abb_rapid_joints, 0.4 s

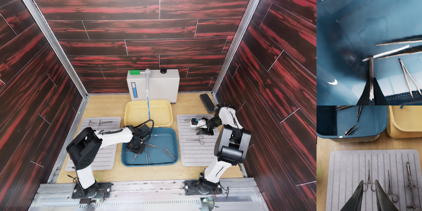R joints -20 99 75 -77 -31 -110, 284 -312 125, 2 54 -84, 100 -5 -1, 23. L joints -49 107 64 -49 0 -26, 209 72 18, -2 2 -100, -39 -92 -1, 8. Camera -125 -57 894, 63 -1 -77, -3 -100 0
T_ROB_R: MoveAbsJ [-20.1,99.1,74.9,-76.5,-31.3,-109.8], vmax, fine, tool0;
T_ROB_R: g_MoveTo 23.5;
T_ROB_L: MoveAbsJ [-48.8,106.6,64.4,-48.7,-0.2,-25.5], vmax, fine, tool0;
T_ROB_L: g_MoveTo 7.5;

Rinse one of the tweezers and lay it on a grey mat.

T_ROB_R: MoveAbsJ [-20.1,99.1,74.9,-76.3,-31.2,-109.8], vmax, fine, tool0;
T_ROB_R: g_MoveTo 23.6;
T_ROB_L: MoveAbsJ [-48.9,101.3,74.5,-63.7,0.0,-25.6], vmax, fine, tool0;
T_ROB_L: g_MoveTo 0.0;
